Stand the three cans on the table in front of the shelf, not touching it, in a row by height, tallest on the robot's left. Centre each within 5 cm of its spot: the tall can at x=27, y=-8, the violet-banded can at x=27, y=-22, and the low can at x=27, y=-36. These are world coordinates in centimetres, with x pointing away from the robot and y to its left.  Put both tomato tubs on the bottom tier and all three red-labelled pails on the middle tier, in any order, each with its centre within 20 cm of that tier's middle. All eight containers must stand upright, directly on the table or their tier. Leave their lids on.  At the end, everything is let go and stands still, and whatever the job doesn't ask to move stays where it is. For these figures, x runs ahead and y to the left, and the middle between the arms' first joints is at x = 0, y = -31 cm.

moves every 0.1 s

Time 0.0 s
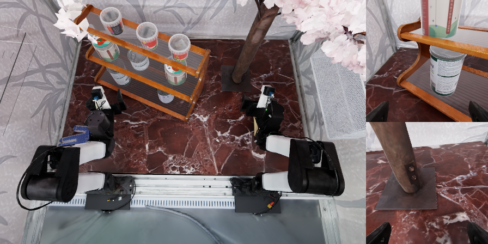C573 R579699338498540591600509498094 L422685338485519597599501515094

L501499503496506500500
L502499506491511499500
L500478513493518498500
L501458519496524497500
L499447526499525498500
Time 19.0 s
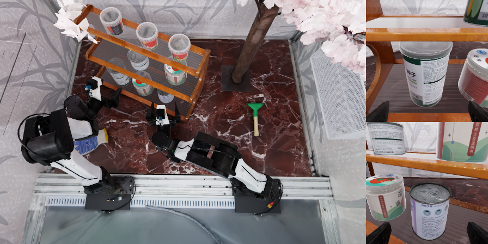C573 R480694327499500600600498501094 L422693350541520589591498459092

hold
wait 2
R499503509500500499500 L503504509498499499500
R498507518499499497500 L505508519497499498500
R498508529499499497500 L510508531497498498500
R498508535499499496500 L513507537497498499500
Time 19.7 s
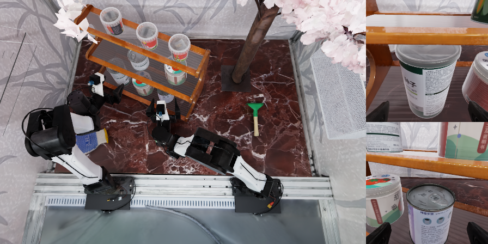C573 R480695334499500600600498501094 L424694357542521588591496458092

R497505533499499497500 L514503536498498499500
R497503529 L512502533
R497499520500498499500 L507499525500497500500
R497496513501499501500 L505496518501498501500
R497497506501499501493 L501496510501498501495
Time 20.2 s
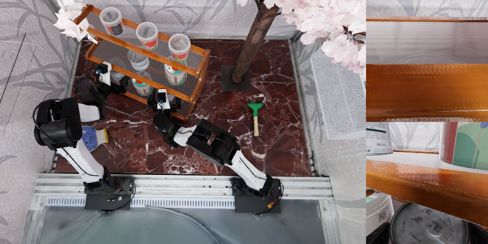C573 R480695345500500600600499500092 L429693368542520588590497457092

R497498501501499500493 L499498506501498500495
R498500499 L499501502
R498500499
hold
L500498502
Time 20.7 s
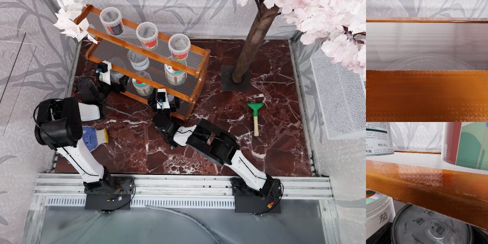C573 R480695345500500600600499500087 L429694369541520589591497458088

R499498499500500500493 L500498501501499500493
R499498499500500500493 L500498501501500500493
hold
hold
hold
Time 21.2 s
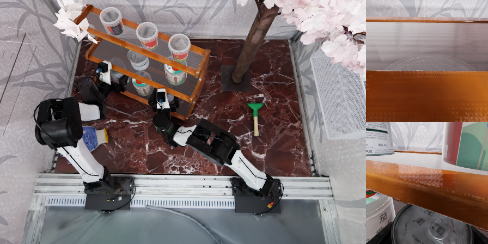C573 R480695345500500600600499500081 L429694369541520589591497459082

hold
R500499500500500500460 L500499501501500501460
R500499500500500500460 L500499500500500501460
R500499500500500500460 L500500500500500500460
R500499500500500500460 L500500500500500500460
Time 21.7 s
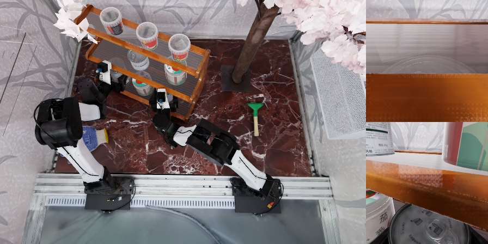C573 R480695345499500600600499501075 L429693369541520589591497459073

R500499500500500500460 L500500500500500500460
R501487498501500501490 L501493501499500502490
R501475496502500502490 L502486503498500504490
R501477497501500501490 L503485503496500505490
R501478498500500501490 L503483501495500505490
R500480498 L502480501497501505490
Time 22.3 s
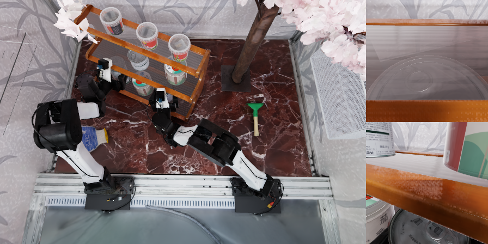C573 R480694345499501600600496501075 L430692370540526588591497459073

R500482498 L501478502499501505490
R500482498502500503490 L495484492500501503490
R500481498502500504490 L489486483
R500480498503500505490 L488486478503501502490
R501482498503500505490 L489486475503501502490
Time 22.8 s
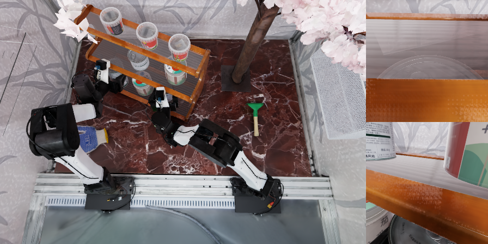C573 R480692345499501600600496501075 L427692366539531587592497460073

R501487498502500504490 L492486476503502502490
R501494498 L495487476502503502490
L495489475501503502490
L495491474501503502490
L498491480501504501490
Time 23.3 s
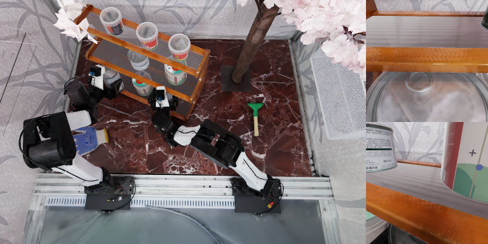C573 R480689344499500600600498501075 L423691358538532587592498460073

L498491481502504501490
L499491482501504501490
L499491480501503501490
L499489482502503501490
L500491484502503501490
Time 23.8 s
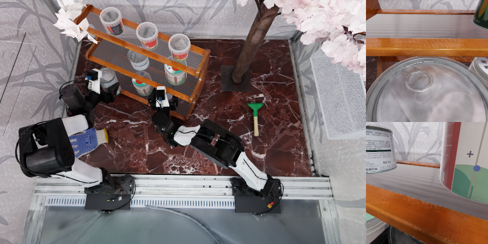C573 R480689344499500600600499501075 L421690353539533586591498460073

L500491487502503500490
L500492488501502500490
L500493487
L499494486500501500490
L500494488
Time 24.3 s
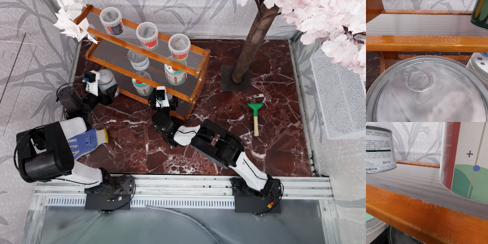C573 R480689344499500600600499501075 L420689351539533586592497460073

L501495491
L503495492
L503495493
L503495493
L503494493
